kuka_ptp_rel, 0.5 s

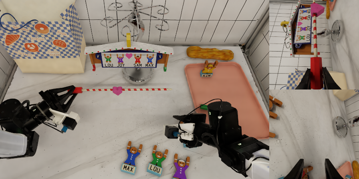R joints 19 67 27 -1 -20 -67, 277 -144 97, 55 56 -62, 79 -11 60, 40. L joints 6 101 23 76 51 87, 372 208 153, 69 -72 -1, -5 -3 -100, 20. Camera 4 5 714, 56 -1 -83, -1 -100 1

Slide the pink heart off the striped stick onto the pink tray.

R: PTP_REL {A1 19.37, A2 6.25, A3 -2.61, A4 18.15, A5 23.83, A6 -0.91}
R: GRIP(47.2)
L: PTP_REL {A1 0.03, A2 -0.02, A3 0.01, A4 0.05, A5 0.00, A6 -0.01}
L: GRIP(0.0)
